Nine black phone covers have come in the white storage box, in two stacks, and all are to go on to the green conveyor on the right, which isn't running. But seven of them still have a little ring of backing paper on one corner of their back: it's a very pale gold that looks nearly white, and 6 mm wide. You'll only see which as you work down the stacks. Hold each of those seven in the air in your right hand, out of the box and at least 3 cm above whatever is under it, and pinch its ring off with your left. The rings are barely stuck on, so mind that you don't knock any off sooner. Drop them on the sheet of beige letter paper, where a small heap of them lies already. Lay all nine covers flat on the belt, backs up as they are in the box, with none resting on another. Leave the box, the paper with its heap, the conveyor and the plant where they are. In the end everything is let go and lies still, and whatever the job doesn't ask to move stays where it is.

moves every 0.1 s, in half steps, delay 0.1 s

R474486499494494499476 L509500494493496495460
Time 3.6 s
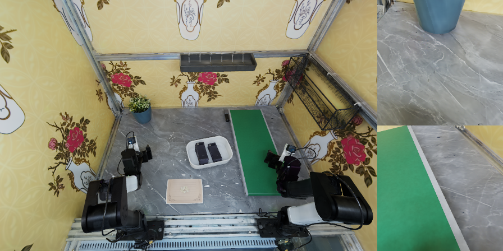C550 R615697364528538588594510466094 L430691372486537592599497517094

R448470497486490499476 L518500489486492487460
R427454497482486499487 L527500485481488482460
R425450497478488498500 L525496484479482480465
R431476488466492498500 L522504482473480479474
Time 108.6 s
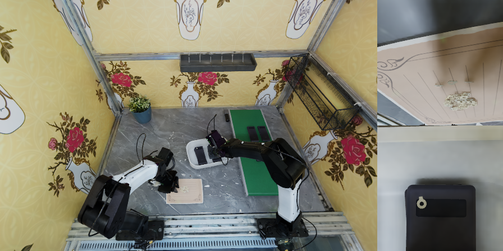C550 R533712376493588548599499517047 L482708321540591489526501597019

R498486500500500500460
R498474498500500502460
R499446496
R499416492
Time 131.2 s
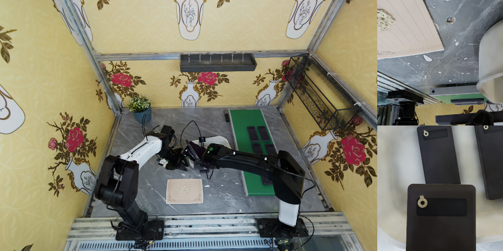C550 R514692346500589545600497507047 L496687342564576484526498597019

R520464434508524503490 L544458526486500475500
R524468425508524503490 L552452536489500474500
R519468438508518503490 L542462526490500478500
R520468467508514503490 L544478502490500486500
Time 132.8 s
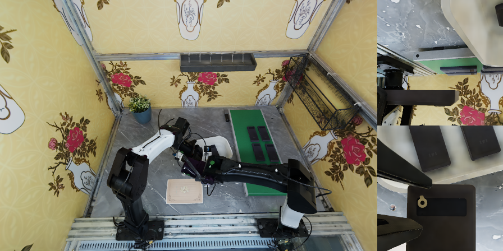C550 R517687335504587549600499495047 L515680346573566480526501596019

L500506498
L500506498
L500506498
hold
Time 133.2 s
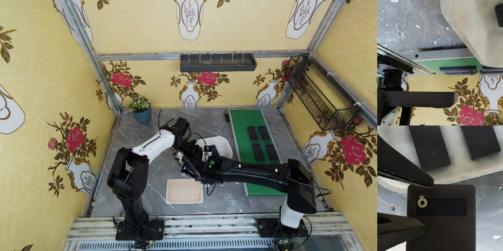C550 R517687335504587549600499495047 L515681346573566480526501597019

hold
hold
hold
hold
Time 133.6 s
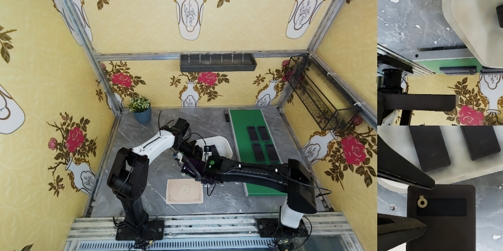C550 R517687335504587549600499495047 L515681346573565480526501597019

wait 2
L502504498
L506510499
L506514499
L504518501
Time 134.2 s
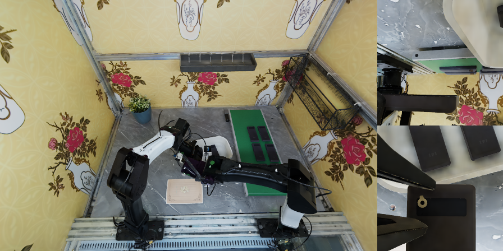C550 R517687335504587549600499495047 L515682346574565480525501597019

L504518501
L504514501
L504510501
L504506501
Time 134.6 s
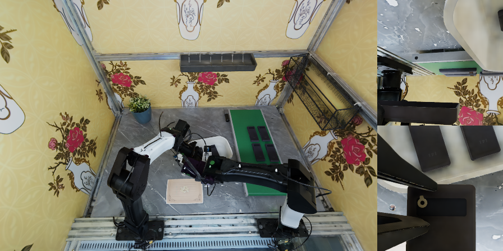C550 R517687335504587549600499495047 L515683346574565480525501597019

L502506500
L502506500
L502506500
L502506500
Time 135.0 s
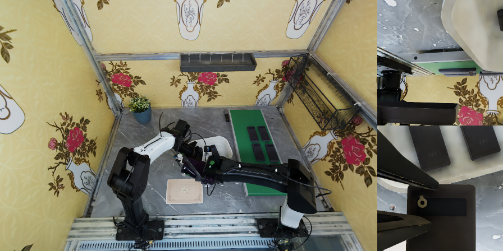C550 R517687335504587549600499495047 L515684346574565480525501597019

hold
hold
hold
L500500500502500500480
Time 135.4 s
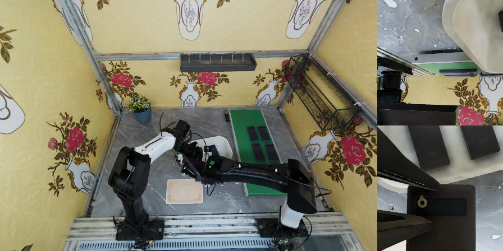C550 R517687335504587549600498495047 L516684346574565480526501597019

L500500500502500500480
L498500500500500502494
hold
hold
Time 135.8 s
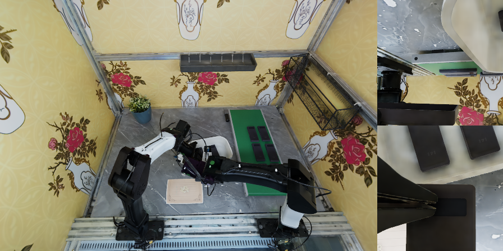C550 R517687334504587549600498495047 L516684346573565480526501597003

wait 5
L496484501
L489468502
R518498524 L471470503502500502498
R539500546 L457476502504502503498
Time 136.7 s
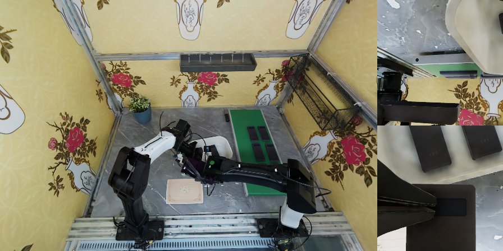C550 R517687335503587549600499495047 L515682346572566479526502597003

R558502563 L441486502503500505498
R544494549 L451486499
R535482545501492508490 L452488497507502505498
R530480548502490511490 L450488495509504506498
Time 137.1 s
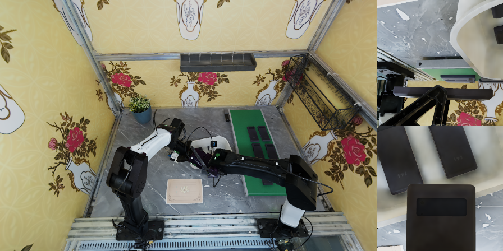C550 R527691344509588547599494491047 L508683346570568478525505597003

R542484558503490509490 L440490495511502508498
R534486549503492509490 L450488495511502506498
R530484550503490509490 L454498486511502508498
R529484552503488509490 L454510473510504512498
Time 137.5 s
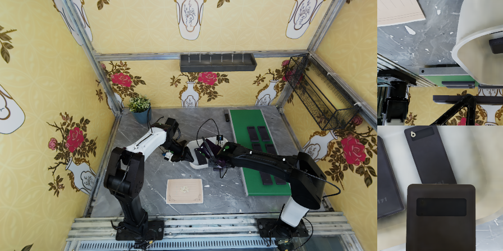C550 R535691353509588547600495492047 L501683346567572480525503597003

R538484562503488509490 L446520470508502514498
R530484550504492509490 L457514478508502512498
R528482550504490509490 L461516479510500512498
R529482552504488509490 L464522473510502512498
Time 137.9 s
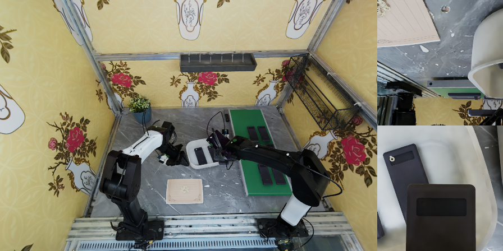C550 R542692362508588546600495492047 L495687342562576480526504596003

R538482562504488509490 L461530469510500512498
R532484550505492507490 L469520482513500508498
R527486552505490507490 L472522487514500511498
R527488556505488507490 L472526487514500511498
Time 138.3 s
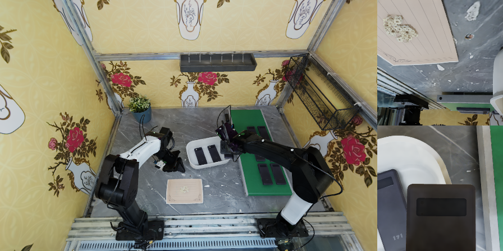C550 R550692370507589546600496493047 L490692337557580480526506596003

R535490567504488509490 L469534478514500513498
R526492560505490507490 L475526483512500510498
R521490563505490507490 L476524486514500511498
R520488569507488507490 L476526488516500511498
